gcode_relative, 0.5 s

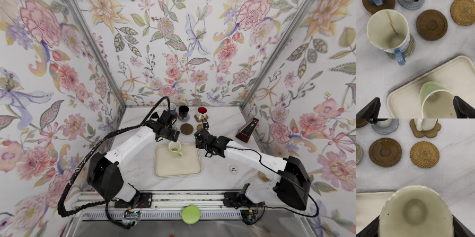R 306 -113 132, 64 -6 -77, 0 -100 8, 81. L 337 112 159, 42 -20 -88, -38 -92 3, 94. Camera -62 60 793, 64 0 -77, 0 -100 0

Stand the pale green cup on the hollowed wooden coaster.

T1 G91 G1 X58.4 Y-20.3 Z-0.8 A0.1 B0.3 C0.2 S59.0
T2 G91 G1 X-26.8 Y-11.0 Z-4.3 A-0.1 B-1.8 C7.9 S95.4
